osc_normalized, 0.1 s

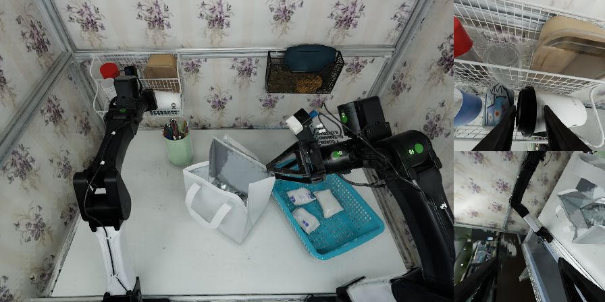R 181 -74 441, 1 93 -38, 41 -35 -84, 88. L 628 312 297, 92 -3 -39, 4 -98 17, 39. Camera -145 35 886, 65 -1 -76, -1 -100 0

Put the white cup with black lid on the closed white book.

[0.000, 0.000, 0.000, 0.000, 0.000, 0.000, -1.00, 0.012, 0.009, 0.002, 0.000, 0.000, 0.000, 0.11]
